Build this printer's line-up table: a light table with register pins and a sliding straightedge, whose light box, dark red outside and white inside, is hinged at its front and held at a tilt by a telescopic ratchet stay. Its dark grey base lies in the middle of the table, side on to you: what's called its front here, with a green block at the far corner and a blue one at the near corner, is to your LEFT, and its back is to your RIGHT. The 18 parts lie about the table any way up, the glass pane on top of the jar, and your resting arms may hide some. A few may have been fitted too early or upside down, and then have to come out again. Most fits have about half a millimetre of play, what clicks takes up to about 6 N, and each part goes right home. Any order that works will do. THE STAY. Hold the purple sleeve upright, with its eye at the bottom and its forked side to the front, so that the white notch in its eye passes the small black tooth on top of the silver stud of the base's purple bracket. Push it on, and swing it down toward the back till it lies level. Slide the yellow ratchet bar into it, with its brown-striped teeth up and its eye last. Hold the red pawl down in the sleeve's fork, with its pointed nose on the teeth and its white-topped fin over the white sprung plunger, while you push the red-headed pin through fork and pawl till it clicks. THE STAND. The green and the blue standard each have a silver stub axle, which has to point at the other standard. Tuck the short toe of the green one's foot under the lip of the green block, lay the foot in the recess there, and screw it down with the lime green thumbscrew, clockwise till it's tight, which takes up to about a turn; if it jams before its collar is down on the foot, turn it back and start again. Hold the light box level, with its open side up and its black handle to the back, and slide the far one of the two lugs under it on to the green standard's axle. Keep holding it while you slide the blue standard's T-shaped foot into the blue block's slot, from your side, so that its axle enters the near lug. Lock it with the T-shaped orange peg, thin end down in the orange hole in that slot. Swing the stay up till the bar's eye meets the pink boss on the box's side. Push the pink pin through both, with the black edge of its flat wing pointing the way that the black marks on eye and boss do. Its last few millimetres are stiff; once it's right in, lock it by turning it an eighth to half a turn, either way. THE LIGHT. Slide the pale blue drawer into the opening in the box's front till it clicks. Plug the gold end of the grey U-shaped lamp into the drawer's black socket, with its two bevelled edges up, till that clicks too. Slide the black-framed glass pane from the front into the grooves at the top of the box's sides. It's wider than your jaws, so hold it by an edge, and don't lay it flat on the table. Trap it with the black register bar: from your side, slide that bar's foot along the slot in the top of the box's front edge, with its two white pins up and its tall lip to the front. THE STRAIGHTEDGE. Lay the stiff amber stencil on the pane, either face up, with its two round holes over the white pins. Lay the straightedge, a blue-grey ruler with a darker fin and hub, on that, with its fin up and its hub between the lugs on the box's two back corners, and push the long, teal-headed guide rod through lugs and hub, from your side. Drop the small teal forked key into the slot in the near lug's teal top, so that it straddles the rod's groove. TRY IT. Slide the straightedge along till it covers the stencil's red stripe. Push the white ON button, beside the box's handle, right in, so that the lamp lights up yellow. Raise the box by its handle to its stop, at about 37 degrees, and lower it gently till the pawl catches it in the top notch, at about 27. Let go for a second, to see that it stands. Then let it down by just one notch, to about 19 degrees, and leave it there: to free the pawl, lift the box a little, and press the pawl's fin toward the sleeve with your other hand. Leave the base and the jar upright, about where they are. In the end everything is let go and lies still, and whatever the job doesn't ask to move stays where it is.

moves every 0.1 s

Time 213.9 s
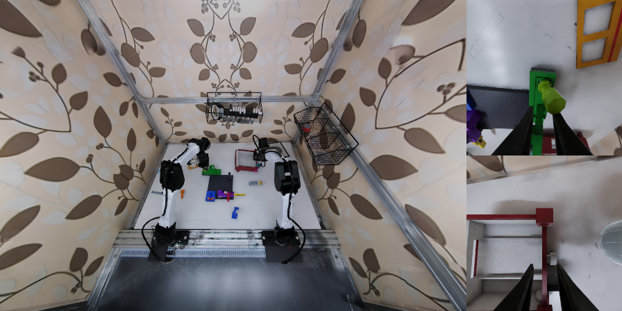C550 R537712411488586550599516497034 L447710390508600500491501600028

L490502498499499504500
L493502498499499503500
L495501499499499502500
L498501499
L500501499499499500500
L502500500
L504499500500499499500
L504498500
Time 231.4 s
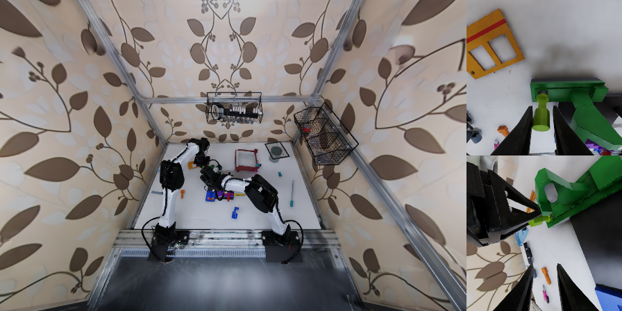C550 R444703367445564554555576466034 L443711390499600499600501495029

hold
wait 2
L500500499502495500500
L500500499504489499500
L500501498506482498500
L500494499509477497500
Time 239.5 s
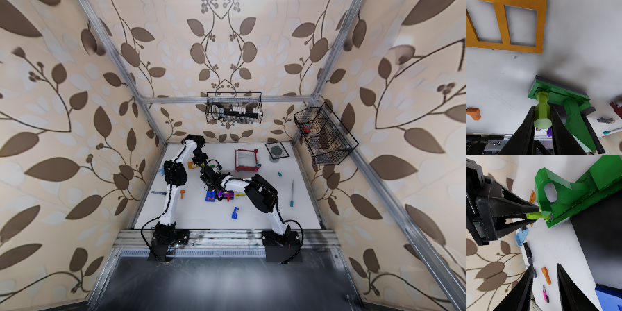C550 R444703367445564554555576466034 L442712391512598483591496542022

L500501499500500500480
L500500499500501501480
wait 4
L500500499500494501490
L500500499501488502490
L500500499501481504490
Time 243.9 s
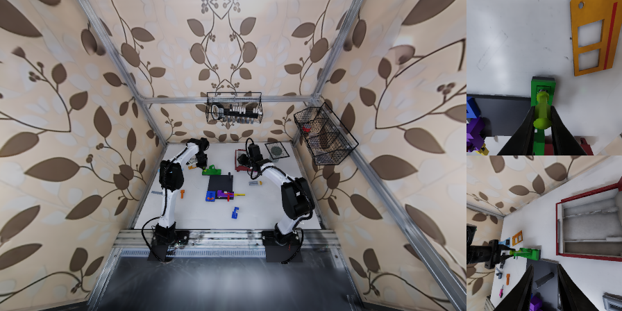C550 R508686390453564561582557502034 L443711390503600499494501600022

R558527525500490477500
R550539533496494475500
R547554536491498474500
R548561535488501473500
R545553530488502475500
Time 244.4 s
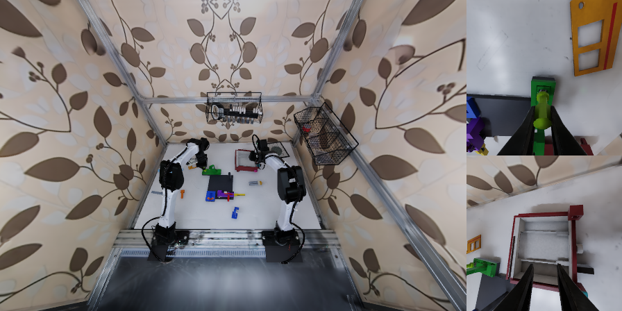C550 R527702406473578556595532502034 L443711390502600499494501600022

R542544526489502478500
R530527512492501485500
R517515501494500491500
R507508493495499495500
R503505494496499498500
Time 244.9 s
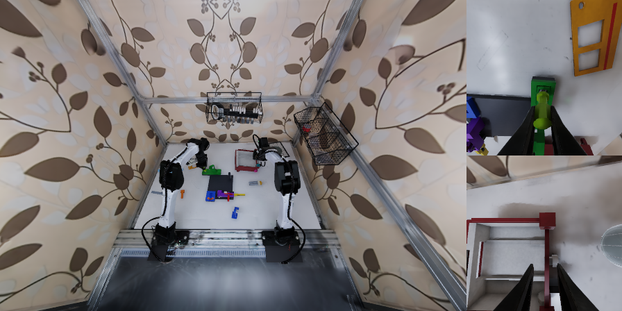C550 R537710413486585552599517498034 L443711390502600499494501600022

R502505496497500499500
R501505496
R501505496
R501505497
R500503499
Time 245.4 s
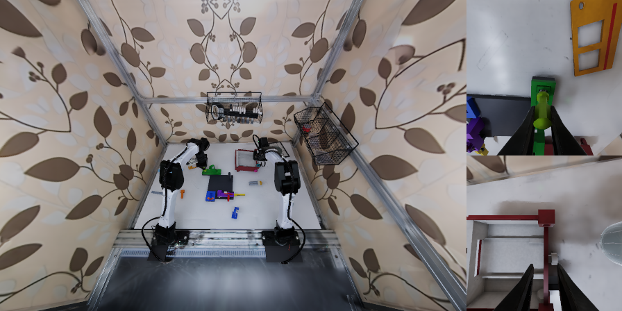C550 R537711412487586550599516498034 L443711390502600499494501600022

R500503499
hold
hold
L500501501500520500505
L499501501500541501500
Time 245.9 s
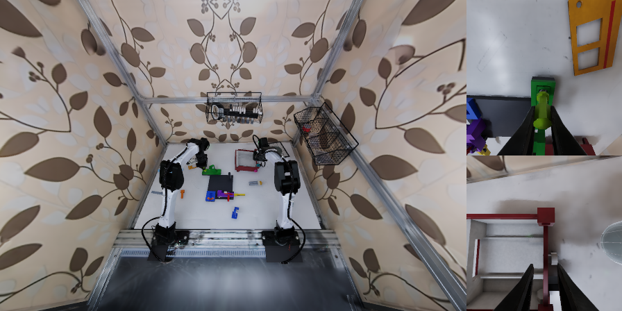C550 R537712411487586549599516498034 L443711390502600499501501600022

L499501502500559501500
L499501501500568501500
L499502501500573502500
L499502501500575502500
L499502502500576502500
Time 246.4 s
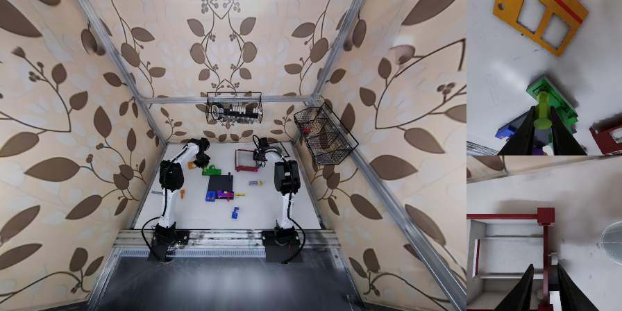C550 R537712411487586549599516498034 L443711390500600499572501570022

L498502502500576502500
L499501502500577501500
L499501502500577501500
L499502502500577501500
L499502502500577501500
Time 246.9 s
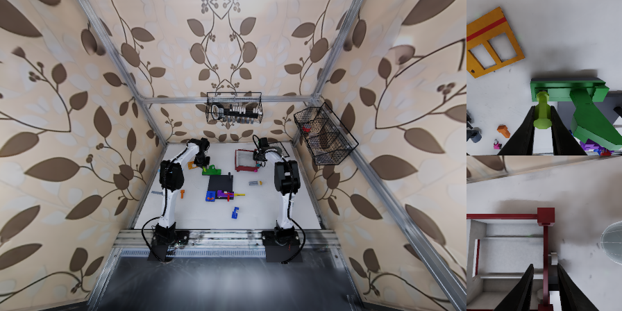C550 R537712411487586549599516498034 L443711389498600499599502487022

L499502502500577501500
L499501502500577501500
L499502502500577501500
L499501502500576501500
L499501502500576501500
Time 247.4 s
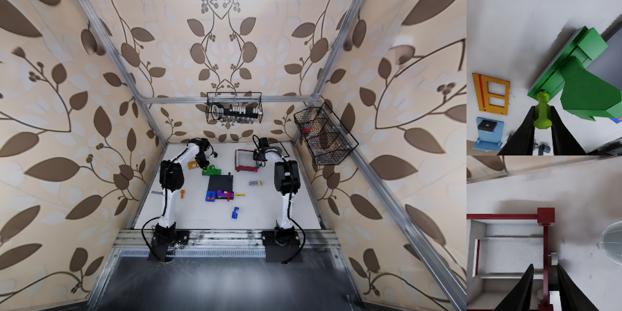C550 R537712411487586549599516498034 L443711389497600501551502414022

L499501502500577501500
L498501502500577501500
L498501503500577501500
L498501503500577500500
L499501502500577500500
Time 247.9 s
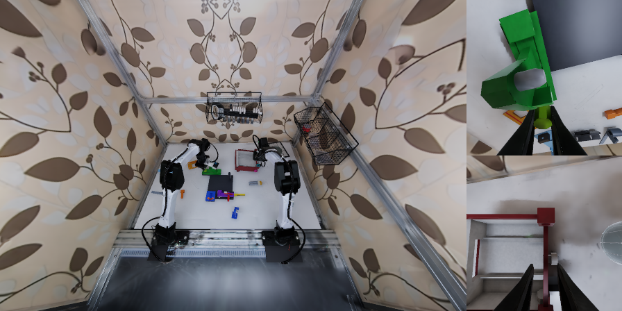C550 R537712411487586549599516498034 L443712389498600503463502407022

L499500502500556500500
L500500502500535500500
L500500502500518499500
L499500502500510499500
L499500503500505499500
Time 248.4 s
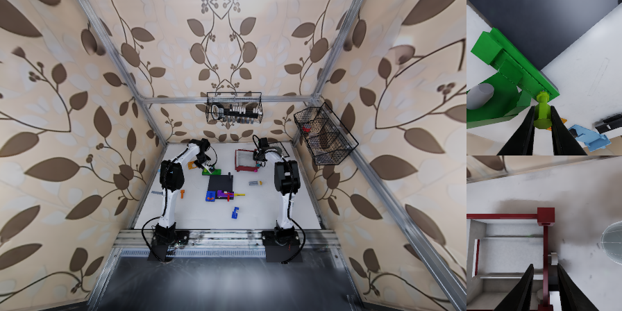C550 R537712411487586549599516498034 L443712389498600503431501427022

L499499502500503499500
L500499502
L500499502
L500499502
L500499502
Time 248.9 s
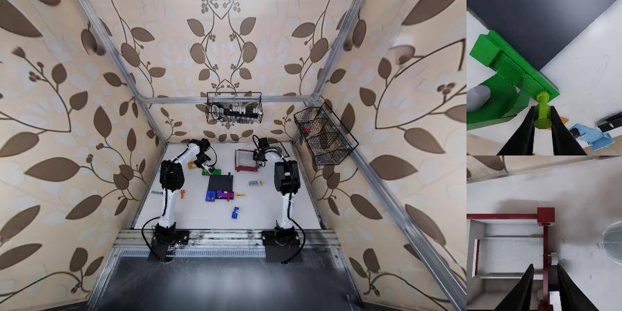C550 R537712411487586549599516498034 L443712389498600503429501429022

L499499502
L499499502
L500499502
L500499502
L500499502
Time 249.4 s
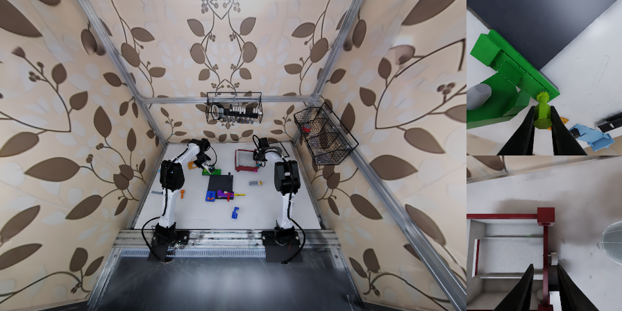C550 R537712411487586549599516498034 L443712389499600503429501429022

hold
hold
L499501501501500500517
L499502501501500499517
L500502500500500499511
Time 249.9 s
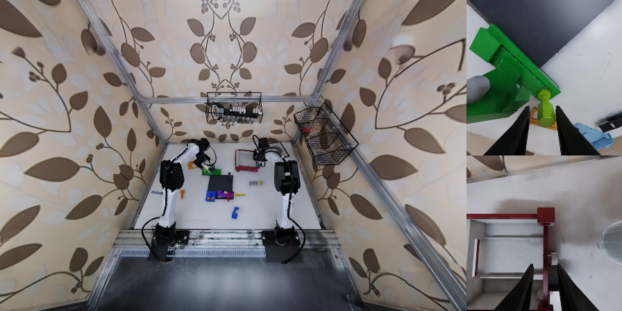C550 R537712411487586549599516498034 L442712391499600504430502428038

L502502497
L504502495499481499500
L504502495499461499500
L504502494498444499500
L504501494498435498500
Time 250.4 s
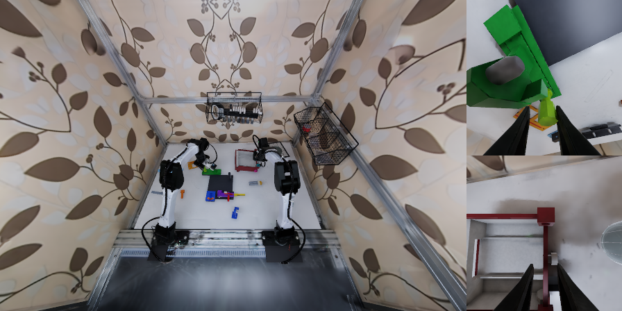C550 R537712411487586549599516498034 L442712391498600504459503409038

L505501494498431498500
L505501493498428498500
L505501494498427498500
L505501494498427498500
L505501494498427498500
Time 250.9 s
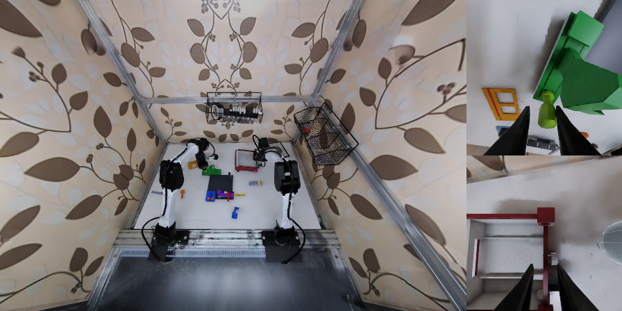C550 R537712411487586549599516498034 L442712391497600502543503410038

L505501494498427498500
L505501494498427498500
L505501494498426498500
L505501494498426498500
L505501494498426498500
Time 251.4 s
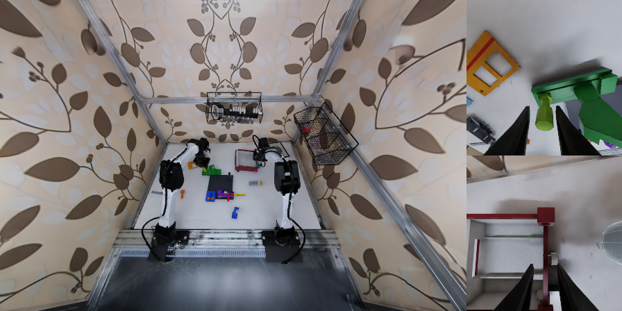C550 R537712411487586549599516498034 L442712391498600501597502477038

L505501494498427498500
L505501494498427498500
L505501494498426498500
L505501494498426499500
L504501494498426499500
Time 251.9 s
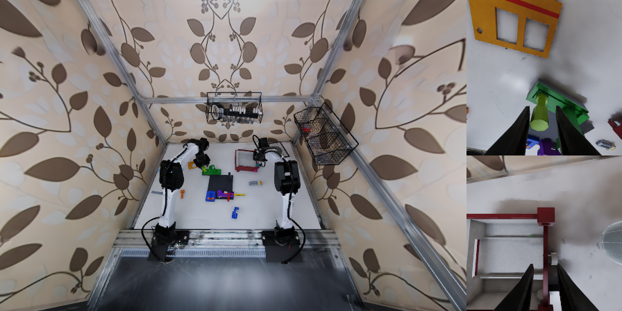C550 R537712411487586549599516498034 L442712391500600500579500561038

L504501494498427499500
L504501494498426499500
L504501494498426499500
L504501494498447499500
L504501494498467500500
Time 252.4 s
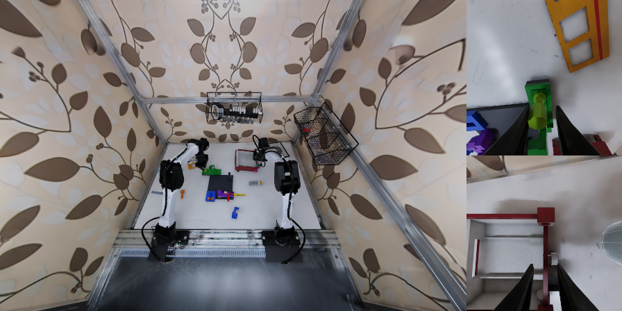C550 R537712411487586549599516498034 L442712391502600500510499599038

L504501494498484500500
L504500494499492500500
L504500494499497500500
L504501494
L503501495
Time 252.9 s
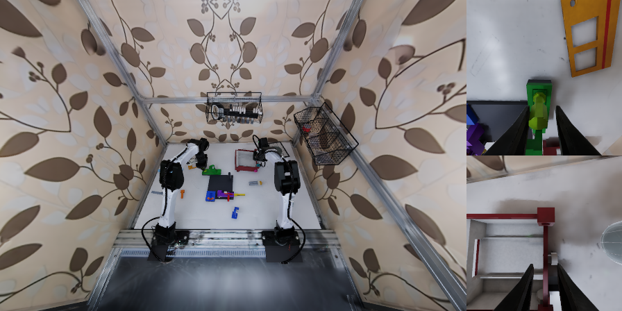C550 R537712411487586549599516498034 L442713391502600500499500600038

L502500495
L503498497
L503498498
L503496500
L502496500
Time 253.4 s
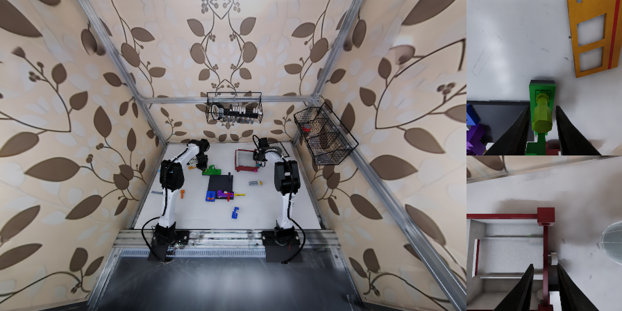C550 R537712411487586549599516498034 L442714390502600499499501600038

L501496500
L500496501
L500496501
L500495501
L500496501
L500496501
L500497501
hold
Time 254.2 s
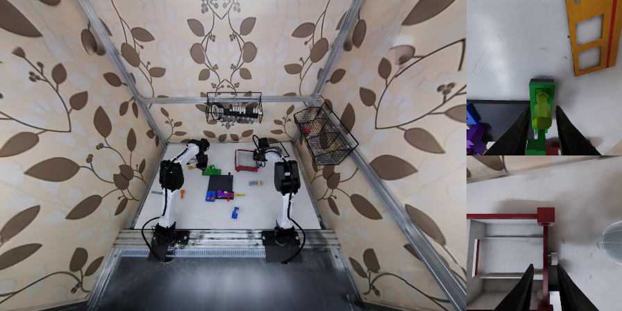C550 R537712411487586549599516498034 L442713390502600499499501600038

hold
hold
L500500500500500500463
L500500500500500500463
L500500500500500500480
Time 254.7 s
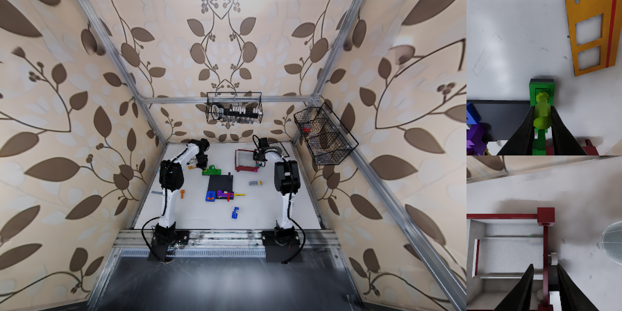C550 R537712411487586549599516498034 L442713390502600499500501600022

L500500500500500500479
L500500500500500500479
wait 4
L500500500500515500505
L500500500500530501500
L500500500500542501500
L500500500500548501500
L500500500500551501500
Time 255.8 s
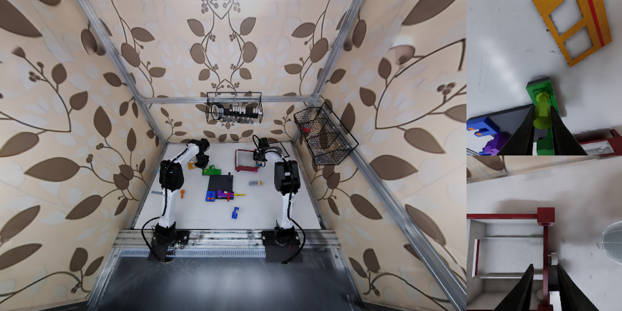C550 R537712411487586549599516498034 L443713390502600499537500593022

L500500500500553501500
L500501500500554501500
L500500500500555501500
L499500500500555501500
L499500500500555502500
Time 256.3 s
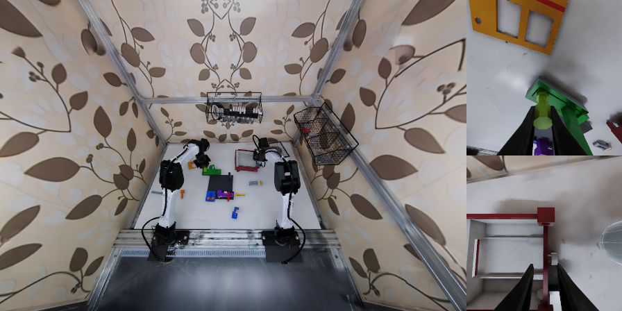C550 R537712411487586549599516498034 L443713390501600499585500552022

L499500500500555502500
L499500500500554502500
L499500500500555501500
L499500500500555501500
L499500501500555501500
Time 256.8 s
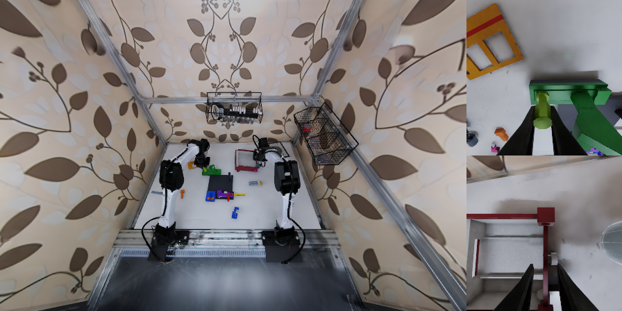C550 R537712411487586549599516498034 L443713390499600499599501490022

L499500501500555501500
L499500501500555502500
L499500501500554502500
L499500501500554501500
L499500501501555501500
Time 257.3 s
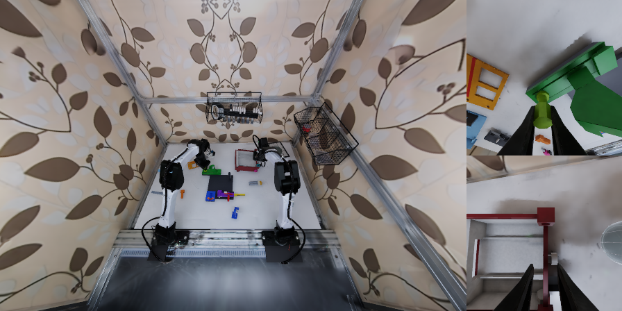C550 R537712411487586549599516498034 L443713389498600499574501433022

L499500502501556501500
L500500500500500500500
L500500500500500500500
L500500500500496500500
hold
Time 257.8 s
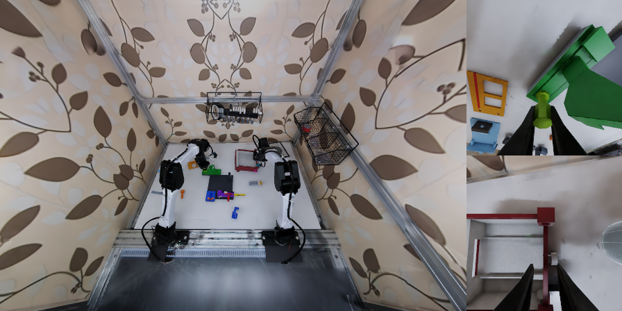C550 R537712411487586549599516498034 L442713389497600500561502421022

hold
L500500500500505500490
L500500500500511500490
L500500500500516500490
L500500500500522500490
L500500500500500500490
